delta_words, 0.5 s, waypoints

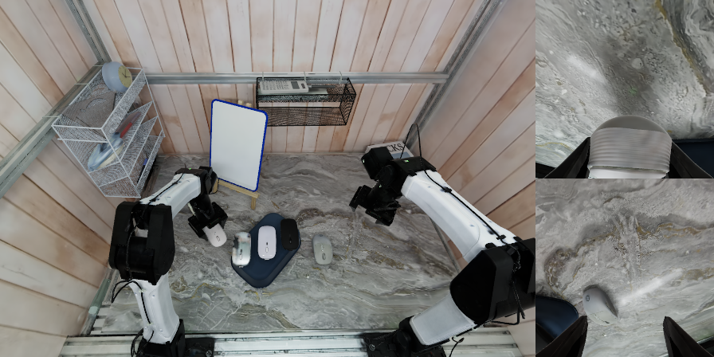R 302 635 379, 2 99 14, 83 6 -55, 67. L -185 745 377, 11 98 -15, 74 2 68, 59. Camera 800, 0 77 63, 100 0 0

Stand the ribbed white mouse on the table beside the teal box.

R close 1 L left 4 down 14 near 47 tipnear 3 cw 42 tipright 2 close 12
